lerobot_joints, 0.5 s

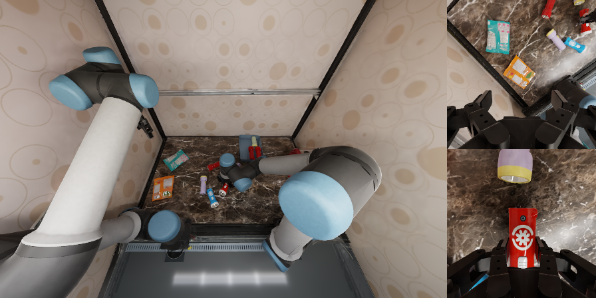R joints -146 -80 134 -143 -90 62, 264 31 47, 0 -1 -100, -47 -88 1, 34. L joints -188 -113 93 -70 -90 33, 319 396 468, 0 0 -100, -65 -76 0, 85. Camera -127 56 884, 64 -1 -77, -1 -100 0
{"right_j1.pos": -146.3, "right_j2.pos": -80.4, "right_j3.pos": 133.6, "right_j4.pos": -142.9, "right_j5.pos": -90.2, "right_j6.pos": 61.5, "right_grip.pos": 39, "left_j1.pos": -187.6, "left_j2.pos": -112.6, "left_j3.pos": 92.6, "left_j4.pos": -69.8, "left_j5.pos": -89.9, "left_j6.pos": 32.8, "left_grip.pos": 100}

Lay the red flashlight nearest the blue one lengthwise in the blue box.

{"right_j1.pos": -146.4, "right_j2.pos": -86.1, "right_j3.pos": 131.1, "right_j4.pos": -135.1, "right_j5.pos": -90.2, "right_j6.pos": 61.4, "right_grip.pos": 0, "left_j1.pos": -187.6, "left_j2.pos": -112.6, "left_j3.pos": 92.6, "left_j4.pos": -69.8, "left_j5.pos": -89.9, "left_j6.pos": 32.8, "left_grip.pos": 100}
